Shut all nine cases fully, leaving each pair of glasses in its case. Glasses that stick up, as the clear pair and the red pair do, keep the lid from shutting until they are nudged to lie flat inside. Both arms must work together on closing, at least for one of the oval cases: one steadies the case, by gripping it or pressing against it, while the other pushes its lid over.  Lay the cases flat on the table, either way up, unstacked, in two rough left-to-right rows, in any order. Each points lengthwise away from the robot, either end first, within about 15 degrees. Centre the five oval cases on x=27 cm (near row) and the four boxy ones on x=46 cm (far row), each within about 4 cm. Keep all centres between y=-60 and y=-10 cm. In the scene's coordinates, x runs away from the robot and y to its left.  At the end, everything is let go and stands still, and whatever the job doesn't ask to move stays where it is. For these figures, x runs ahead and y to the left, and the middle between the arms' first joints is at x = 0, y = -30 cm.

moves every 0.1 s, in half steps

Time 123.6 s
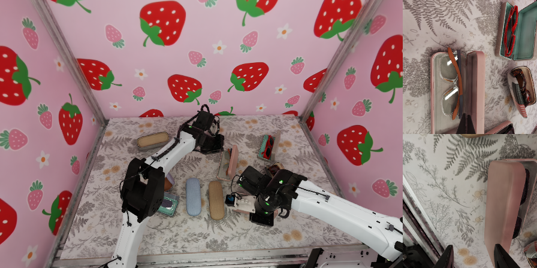C549 R552676307499600507522494597041 L529674377562574525578441480000

R510516473484498497500 L517534514499498506500
R508516475484498497500 L515536513499496506500
R508516475484498497500 L517536512499496506500
R508514479486498497500 L515536511499498506500
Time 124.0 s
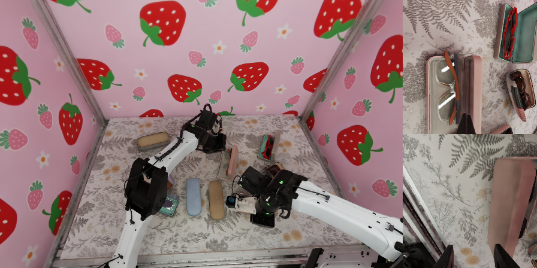C549 R552676306499600503522497598041 L531674378562574525578441481000

R505510484490498497500 L511534511499498506500
R503508490494500497500 L505534508499498506500
R502506496 L503532506499498506500
R500506500 L503532506499498506500
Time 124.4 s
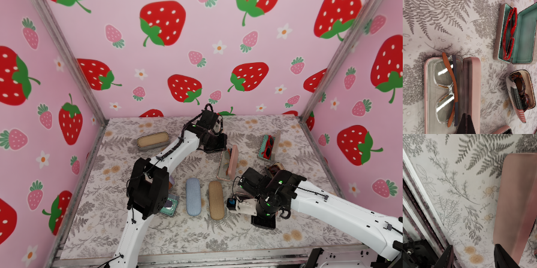C549 R553677304500600500521500598041 L532675378562575525579441481000

L503532506499498506500
L503528506
L502520502
L502506504
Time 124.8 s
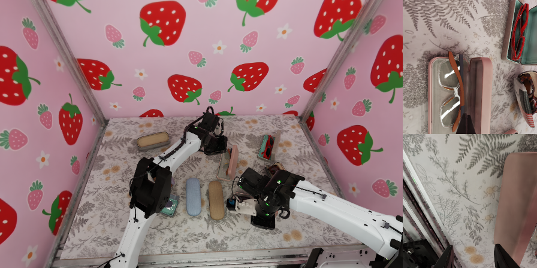C549 R553678304501600499521501598041 L532679379560577524580443482000

L500496504
L500494502
L500496502
L500496502
L500496502
L500496502
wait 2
L502504500
L502512500
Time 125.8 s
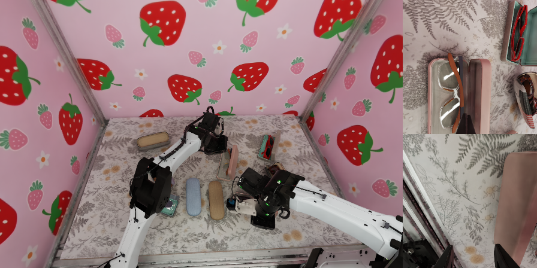C549 R553678304501600499522501598041 L532679379560576525580443482000

L504534498
L505558493
L507580487
L509580489
